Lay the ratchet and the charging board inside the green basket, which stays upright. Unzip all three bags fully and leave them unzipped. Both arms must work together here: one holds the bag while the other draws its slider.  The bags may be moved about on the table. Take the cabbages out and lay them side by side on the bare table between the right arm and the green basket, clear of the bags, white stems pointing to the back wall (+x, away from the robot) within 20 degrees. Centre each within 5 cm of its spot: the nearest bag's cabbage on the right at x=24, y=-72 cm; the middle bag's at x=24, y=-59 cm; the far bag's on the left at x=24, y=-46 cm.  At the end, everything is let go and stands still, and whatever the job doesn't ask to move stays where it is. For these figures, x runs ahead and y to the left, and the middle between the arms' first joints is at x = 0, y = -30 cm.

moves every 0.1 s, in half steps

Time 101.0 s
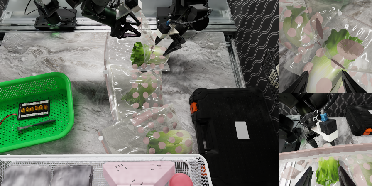C568 R500630366587549498496504400052 L523658366436564458442497582063

R452532492492498498512 L510522516512496492500
R470518494492496496500 L510524516512496492500
R488522496492494498518 L510524516512496492500
R504526494490492500518 L510522516512496492500
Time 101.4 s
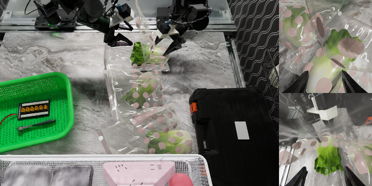C568 R494638365584554498496504400071 L523658366436564458442497582063

R506548494492494504510 L510522516512496492500
R506552494494496506500 L510522516512496492500
R506552494494496506518 L510524516512496492500
R508538490492498504518 L510522516512496492500
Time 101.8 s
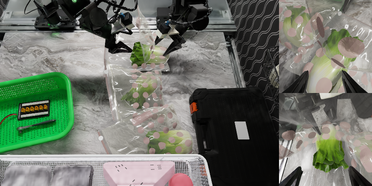C568 R493648366581559501498504400088 L523658366436564458442497582063

R510532486492498502510 L510522516512496492500
R508530488494498502500 L510524516512496492500
R508526488494498502500 L510524516512496492500
R508520490494498500500 L510524516512496492500
